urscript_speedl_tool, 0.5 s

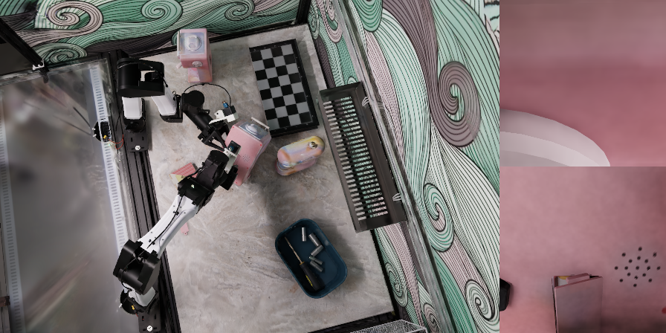R -62 1271 315, 36 77 52, 83 0 -56, 36. L -75 1306 386, 69 14 -71, -38 -77 -51, 47. Camera 1417, 0 97 24, 100 0 0

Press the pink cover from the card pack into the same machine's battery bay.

speedl(in_tool([-0.001, -0.006, 0.005, 0.00, 0.01, 0.01]), a=5) # right
rq_move(231) # right
speedl(in_tool([0.001, 0.000, 0.001, 0.00, 0.00, 0.00]), a=5) # left
rq_move(251) # left
